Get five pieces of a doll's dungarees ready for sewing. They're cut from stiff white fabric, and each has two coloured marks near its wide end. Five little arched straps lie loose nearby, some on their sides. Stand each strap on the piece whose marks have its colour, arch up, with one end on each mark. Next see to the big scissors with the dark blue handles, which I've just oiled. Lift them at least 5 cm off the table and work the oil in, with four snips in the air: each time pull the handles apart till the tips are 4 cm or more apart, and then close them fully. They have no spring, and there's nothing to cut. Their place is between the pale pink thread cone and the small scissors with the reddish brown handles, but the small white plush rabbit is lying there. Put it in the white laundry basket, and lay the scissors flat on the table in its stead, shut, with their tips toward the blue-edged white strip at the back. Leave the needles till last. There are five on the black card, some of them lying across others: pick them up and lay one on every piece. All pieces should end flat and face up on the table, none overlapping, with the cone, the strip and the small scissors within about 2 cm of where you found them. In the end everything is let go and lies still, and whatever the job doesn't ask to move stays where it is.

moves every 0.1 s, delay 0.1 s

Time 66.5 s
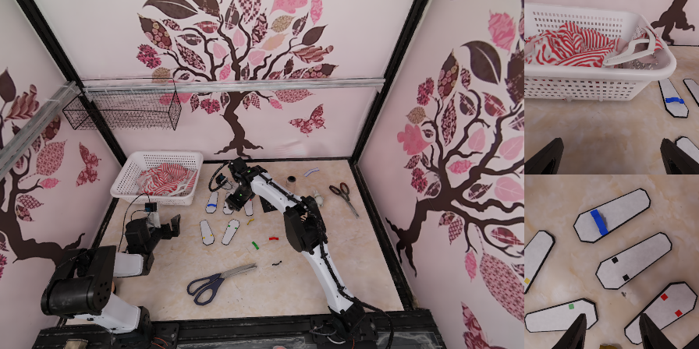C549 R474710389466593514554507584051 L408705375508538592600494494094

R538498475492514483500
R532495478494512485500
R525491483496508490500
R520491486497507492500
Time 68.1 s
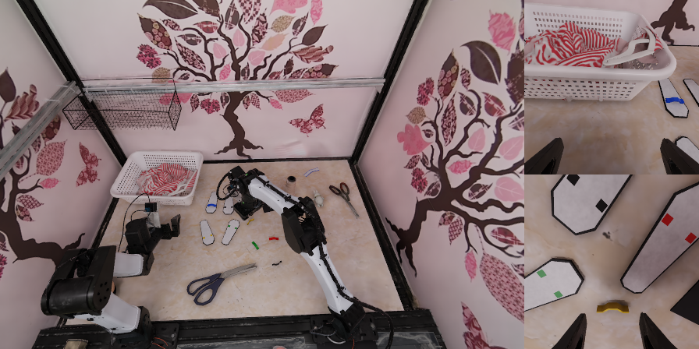C549 R485716382492599507572501570051 L408705375508538592600494494094

R507500494498500497500
R507500494498500497500
R505500495498500498500
R504500496
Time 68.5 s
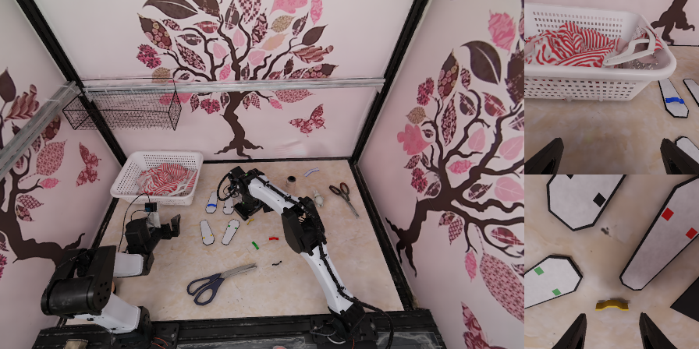C549 R486716381494600506572500569051 L408705375508538592600494494094

R502499497
R501499499
R500497501
R499497501
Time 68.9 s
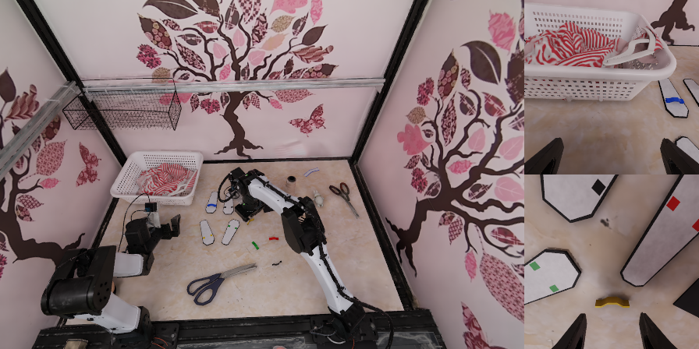C549 R487717380495600504572501569051 L408705375508538592600494494094

R499497501
R499497501
R499497501
R499497501
R499497501
R499497501
R499497501
R499497501
R500497501
R500497501
R500497501
R499497500
R500503500
R500508500
R501512500
R499509501
R498507502
R498508502
